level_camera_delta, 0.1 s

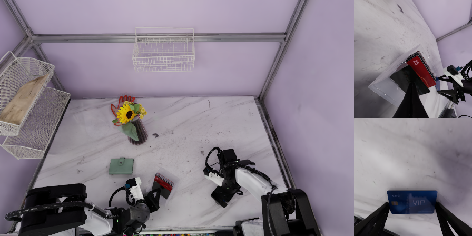R 194 866 295, -5 100 2, 68 2 74, 85. L -81 836 293, 46 42 78, 64 -76 3, 0. Camera 882, 0 78 63, 100 0 0

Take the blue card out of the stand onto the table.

R493492511507497505494 L498510497498503505500
